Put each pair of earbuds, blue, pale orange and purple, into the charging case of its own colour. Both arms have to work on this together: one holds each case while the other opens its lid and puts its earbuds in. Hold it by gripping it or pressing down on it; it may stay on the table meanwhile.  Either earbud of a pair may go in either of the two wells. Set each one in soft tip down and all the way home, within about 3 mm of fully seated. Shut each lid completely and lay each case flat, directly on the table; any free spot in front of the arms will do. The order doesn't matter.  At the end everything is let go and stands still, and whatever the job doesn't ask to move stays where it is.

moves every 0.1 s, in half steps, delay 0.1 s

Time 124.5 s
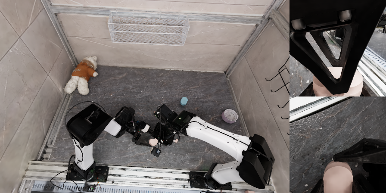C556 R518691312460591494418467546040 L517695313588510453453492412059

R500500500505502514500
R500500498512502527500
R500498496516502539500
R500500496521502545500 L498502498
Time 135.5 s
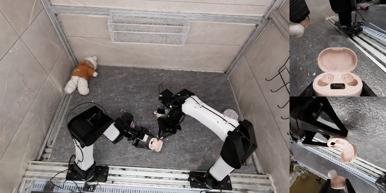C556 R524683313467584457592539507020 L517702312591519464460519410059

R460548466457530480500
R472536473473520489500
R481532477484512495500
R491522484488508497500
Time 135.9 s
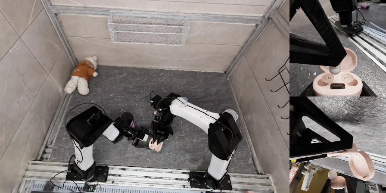C556 R518690309468578446595530488020 L517702312591520464461519410059

R497516488490504497500
R499510490490504497500
R503508488490502497500
R503506486490502497500
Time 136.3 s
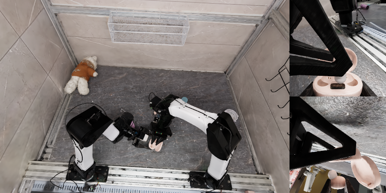C556 R517692309467578446594530486020 L517702312591520464461519410059

R505506486490500497500
R505506488490500497500
R505504490492500498500
R506500492
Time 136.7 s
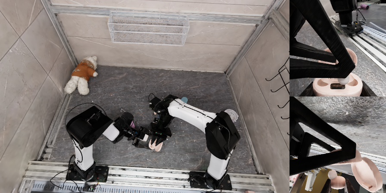C556 R517693308468576444594529484020 L517702312591520464461519410059

R506498494
R504496498
hold
hold
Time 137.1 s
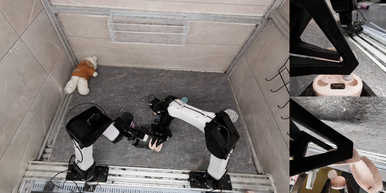C556 R517693307468575442595528484020 L517702312591520464461519410059

hold
hold
R500508500
R500516496502504502500
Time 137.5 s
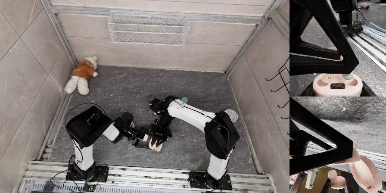C556 R518693306468575442595528484020 L517702312591520464461519410059

R498524496504506502500
R494526502506506506500
R487516513508506508500
R487510515508504506500
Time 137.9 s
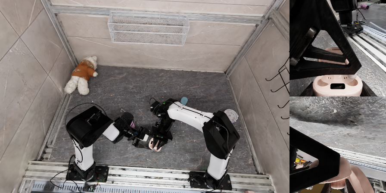C556 R519697305468574441595527482020 L517703312591521464461518410059

R489506515508504504500 L502496500
R489506515508502504500 L502496500
R491504515508502504500 L502496500
R491504515508502504500 L502496500
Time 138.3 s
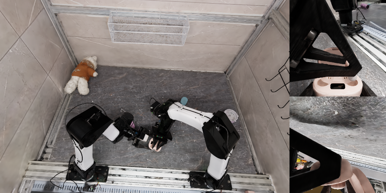C556 R518698305467574441594528482020 L517703312591521464461518410059

R493504512506502502500
R495504510506502502500
R496502506
R498502504
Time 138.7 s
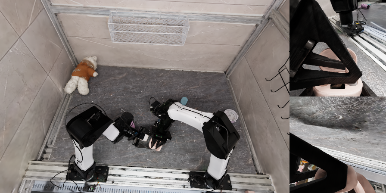C556 R517698306466575443594529482020 L517702312591520465461520410059

hold
hold
hold
hold
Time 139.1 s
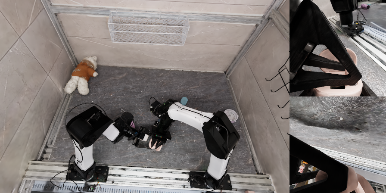C556 R517698306465575443594529481020 L517702312591520465461520410059

hold
hold
hold
R500500502502500500514
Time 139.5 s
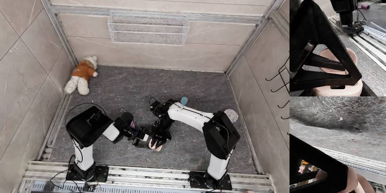C556 R517698306465575444594529481020 L517702312591520465461520410059

R500498502500500500509
hold
R504498498
R504498498
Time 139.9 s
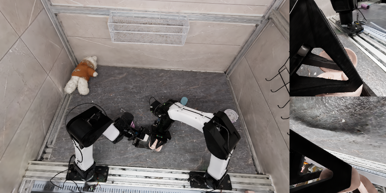C556 R517699307465575445593531482029 L517702312591520465461519410059

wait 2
R504488500
R508476504
R513454513500502496500
R517434521502504494500
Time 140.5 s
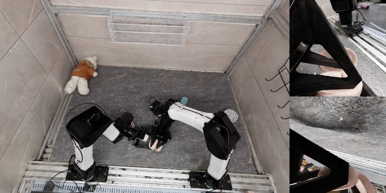C556 R518697307466576444594528482029 L517702312591520464461519410059

R513426551507518480521
R510428570508530465521
R505446588511546451512
R509474596511558441500
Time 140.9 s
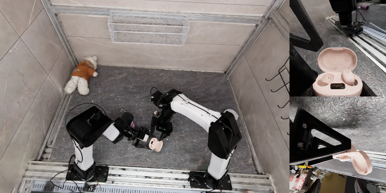C556 R518685316468582453594523475049 L517702312591520464460519410059

R514510601508568435500
R516528607510574435500
R516538613517578441500
R517540617521582445500
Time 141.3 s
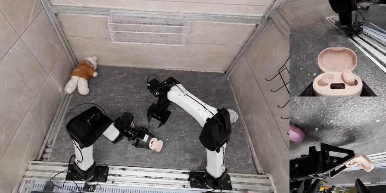C556 R517682330477591466588505452050 L517702312591520464460519410059

R519550617525584449500
R519558619527584452500
R520570613528582456500
R520578613530580460500
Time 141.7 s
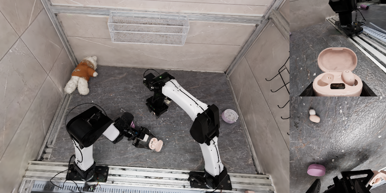C556 R519688349492599486559493420050 L517702312591520464460519410059

R519582595528568468500
R517582581527558474500
R511570555519538485500
R508564538514524491500
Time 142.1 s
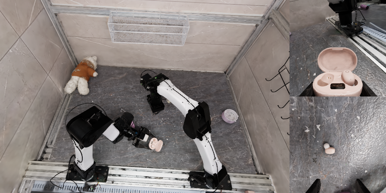C556 R521698361505600498531496405050 L517702312591520464460519410059

R505552522508514494500
R503538518506508496500
R501526518504506498500
R503524514
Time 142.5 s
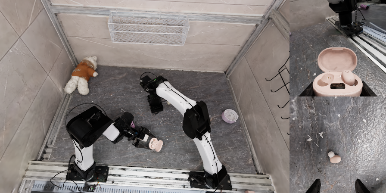C556 R522702363507600501525499403050 L517702312591520464460519410059

R503524510
R505524510
R502522508
R502516506
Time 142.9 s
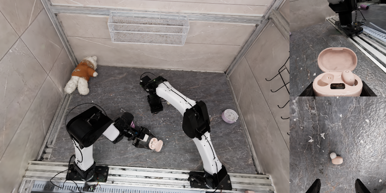C556 R521703363507600501524500403050 L517702312591520464460519410059

R502508502
hold
hold
hold
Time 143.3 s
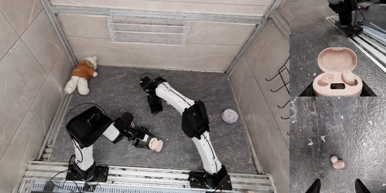C556 R522706364508600501523499403050 L517702312591520464460519410059

hold
R502512500500498500500
R502526500
R504542500500494500500
R502546502502492500500
R500538504504492502500
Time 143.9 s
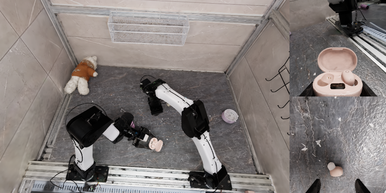C556 R523710363509600500523498403050 L517702312591520464461519410059

R496526506504492504500
R494510508504494504500
R492500508504496504500
R494496506504496504500
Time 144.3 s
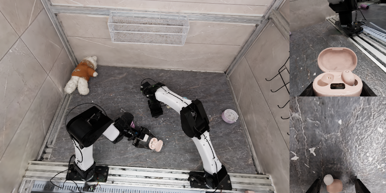C556 R523716363509600500525498403050 L517702312591520464461519410059

R496496504
R498494502
R498492502
R498492500
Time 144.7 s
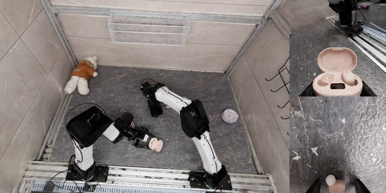C556 R523716364509600501525499403050 L517702312591520464461519410059

R498492500
R498490500
R498490500
R498492500
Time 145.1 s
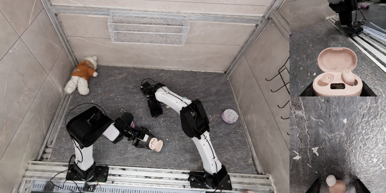C556 R523716364509600501526499404050 L517702312591520464461519410059

R498492500
R498492500
R498492500
R498492500
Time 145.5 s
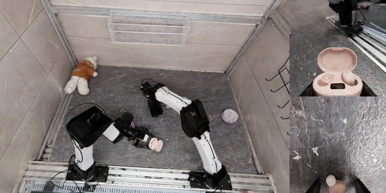C556 R523716364509600502527499404050 L517702312591520464461519410059

R498492500
R500496500
hold
hold
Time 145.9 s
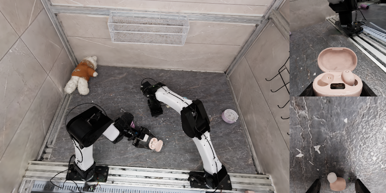C556 R523715364508600502527500404050 L517702312591520464461519410059

hold
R500500498498500500466
R500500498498500500466
R500500498498500500482
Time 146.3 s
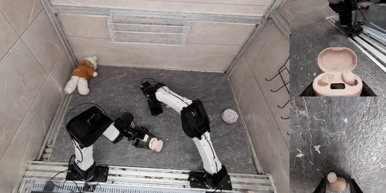C556 R523715364508600502527500404027 L517702312591520464461519410059

hold
hold
hold
R498500500500500500506
hold
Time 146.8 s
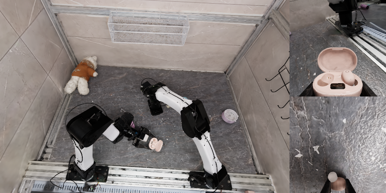C556 R523715364508600502527500404020 L517702312591520464461519410059

hold
hold
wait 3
R498490502
R500478502
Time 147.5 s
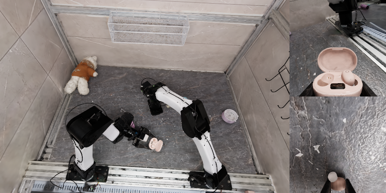C556 R523715364508600502527500404020 L517702312591520464461519410059

R499454490496496502500 L498500500
R503436478490490505500
R503424446481474515500
R504412420473462526500
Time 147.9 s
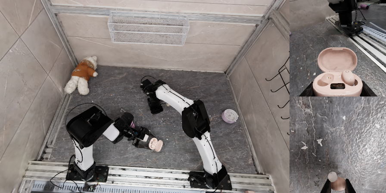C556 R522710363506600500529498404020 L517702312591520464461519410059

R504412394466450536500
R505424378462442542500
R503440368461438548500 L498498500
R500450364461436554500
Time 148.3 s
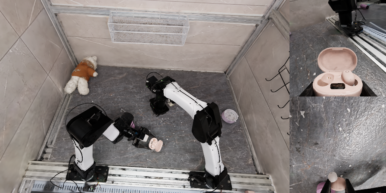C556 R523695349491599487551493414020 L517702312591520464460519410059

R494454364465436562500
R493454366470438570500 L498498500496500500490
R491462374476444571500
R490470384480450573500
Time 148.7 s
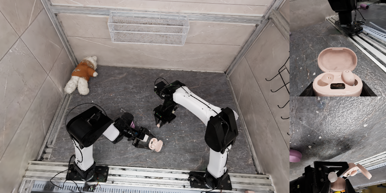C556 R524688329473590465575497434020 L517702312591520464460519410059

R479496409485462561500
R468518432491474553500
R464530462498484536500
R465530478501492526500
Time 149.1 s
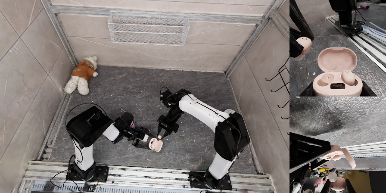C556 R524688315459577451584512448020 L517702312591520464461518410059

R469516492503494518500
R478508495503496514500
R488504495501498510500
R492504492498498506500
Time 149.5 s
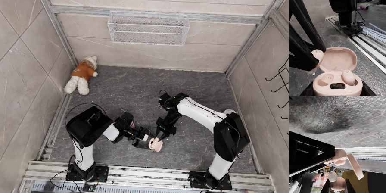C556 R521691314455575451585518450020 L517702312591520464460517410059

R493504490498498506500
R493504490
R495502490
R496500494
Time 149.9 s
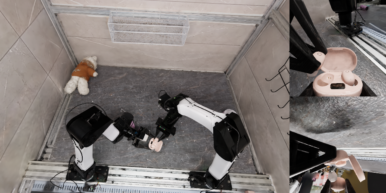C556 R521691314454574451585519450020 L517702312591520464460517410059

R498498498
R498498498
hold
hold
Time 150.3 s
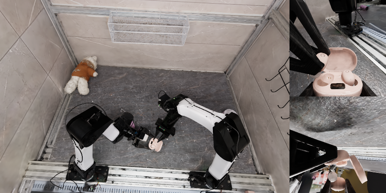C556 R520691313453573450585521451020 L517702312591520464460518410059

hold
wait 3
R502510498496500500500
R502518496492500500500
R500528496488498503500
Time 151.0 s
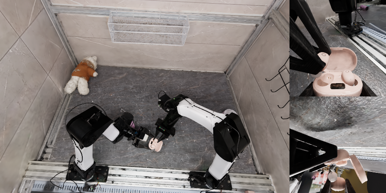C556 R520691313453573450585521451020 L517702312591520464460518410059

R496534498488498503500
R494538502490498503500
R494538502492498500500
R496528504494500500500
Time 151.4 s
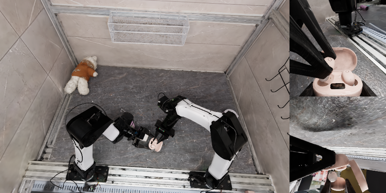C556 R519694312452571448585521451020 L517702312591520464460518410059

R498522506
R500520504494500498500
R502520502494500496500
R502520502494500496500
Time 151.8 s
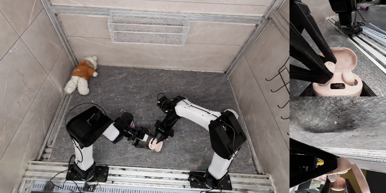C556 R519695312452570447585522451020 L517702312591520464460518410059

R502518504494500496500
R502516502
R500508502
hold
